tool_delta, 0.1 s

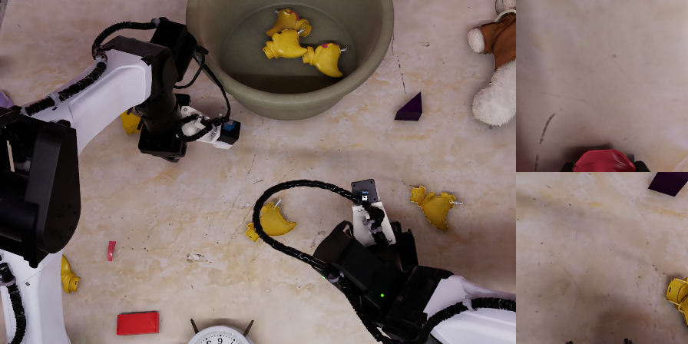R 140 799 248, 8 66 75, 97 -21 9, 31. L -174 831 399, 0 100 -2, -12 -2 -99, 36. Camera 850, -4 92 39, 100 4 0

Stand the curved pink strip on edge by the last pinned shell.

R524508493497525523495 L500500500500500500494
